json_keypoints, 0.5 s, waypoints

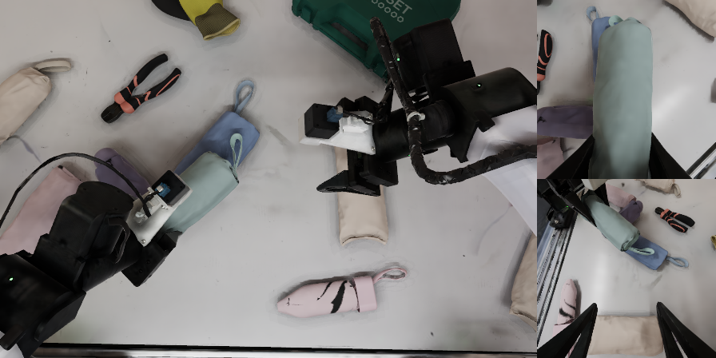R 316 -79 145, -9 69 -72, 99 1 -11, 77. L 229 151 94, 37 -32 -87, -69 -72 -3, 49. Camera 160 -4 737, 21 0 -98, 1 -100 0
{"right": {"points": [326.6, -161.7, 231.5, 268.3, -79.3, 150.6, 364.2, -78.0, 140.3]}, "left": {"points": [184.1, 189.4, 198.6, 205.0, 125.7, 93.3, 252.8, 175.4, 95.3]}}

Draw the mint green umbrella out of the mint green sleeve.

{"right": {"points": [325.1, -123.8, 219.1, 267.1, -41.5, 137.9, 363.2, -40.0, 128.2]}, "left": {"points": [260.5, 242.7, 210.4, 271.4, 171.1, 113.7, 298.6, 178.4, 115.4]}}
